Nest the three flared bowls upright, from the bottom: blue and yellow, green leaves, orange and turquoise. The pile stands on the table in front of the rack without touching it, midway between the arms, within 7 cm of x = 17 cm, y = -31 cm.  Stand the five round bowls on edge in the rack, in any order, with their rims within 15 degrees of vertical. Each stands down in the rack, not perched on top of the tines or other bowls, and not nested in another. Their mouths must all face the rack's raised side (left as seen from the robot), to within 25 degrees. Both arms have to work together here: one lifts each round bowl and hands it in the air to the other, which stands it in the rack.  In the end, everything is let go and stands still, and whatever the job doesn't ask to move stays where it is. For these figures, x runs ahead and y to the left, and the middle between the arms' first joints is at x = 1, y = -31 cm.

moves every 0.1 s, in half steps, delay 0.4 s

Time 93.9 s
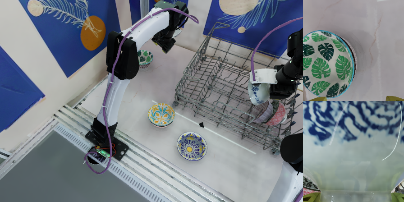C555 R619629349521594526519470594045 L513635423485587547573542446038

L473538477483504528500
R498496501 L472536473483502525500
R498494501 L475534473482500524500
R498494501 L475534473482500524500
R498494501 L477534472483500521500
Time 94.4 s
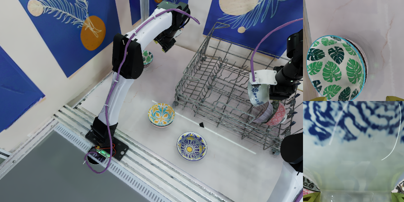C555 R619631349520595525519472594045 L513635426479585548568548445038

R500494500 L481532474484500520500
R500494500 L484524479488500515500
R498496501 L487520484491500511500
R498494501 L492514491494500506500
R498496501 L495508496
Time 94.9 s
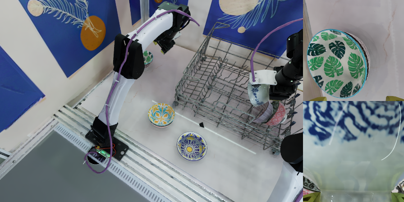C555 R619631349520595525519472594045 L511637425474585546565550443038

R498496501 L497504499
R498496501
R498496501
R498496501
R498496501
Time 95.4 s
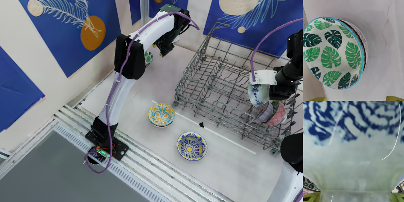C555 R619631349520595524519472594045 L510640423470585542562551441038

R500496500
R500506500497504499490 L486524504498500501500
R500516500494506502490 L473550506496500505500
R500518500494508502490 L474546508
R500530500491510501490 L475526524507500496500
R501542502488512503490 L474514534512498492500
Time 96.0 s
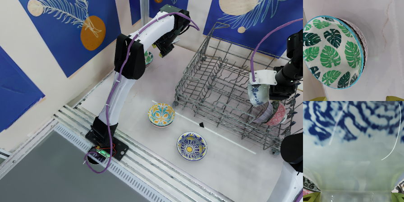C555 R618631349520595525519472594045 L509641422469586541561551440038

R501542502488510503490 L482494531515498490500
R501552502485512503490 L487490530515498490500
R499556503485512503490 L490490533516500492500
R498558501483514504490 L490490533515500490500
R500564500482514505490 L489490534515500490500
